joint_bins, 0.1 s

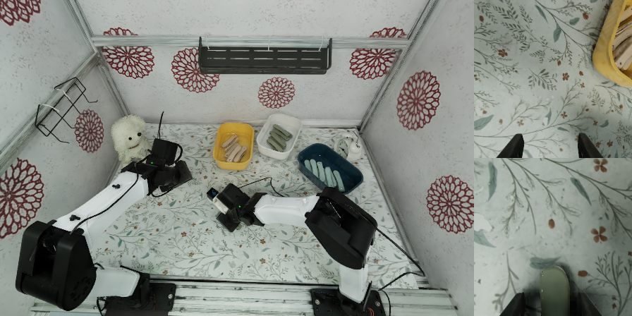R joints 54 112 66 -18 -1 1, 257 66 14, 29 40 -87, 81 -58 0, 46. L joints -15 81 57 -33 -3 -40, 346 216 136, 55 -13 -83, 33 -88 36, 46. Camera -102 6 792, 63 3 -77, 3 -100 -1

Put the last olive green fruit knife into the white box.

129 128 128 128 129 129 3 128 128 128 128 128 128 123
